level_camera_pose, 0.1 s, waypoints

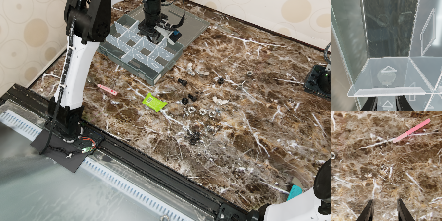R 427 548 347, 20 91 36, 88 0 -47, 32. L -46 656 646, 0 100 1, -58 1 -81, 22. Camera 696, 0 89 45, 100 0 0
R607637337520591536588500453032 L489664411500600501442501419022

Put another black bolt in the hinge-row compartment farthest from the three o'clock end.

R607637337520591536588500453031 L489664411501600501441501419022
